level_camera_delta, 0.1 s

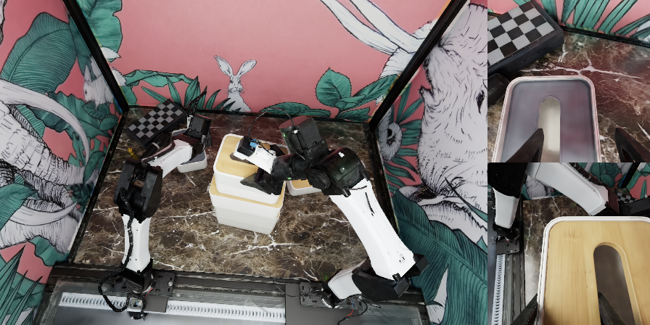R 27 590 317, -73 65 21, 26 -2 96, 47. L -170 891 643, -17 70 69, 97 0 23, 70. Camera 988, 2 86 51, 100 -3 0

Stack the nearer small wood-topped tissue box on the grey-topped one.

R500504500500500499514 L500500500500500500501
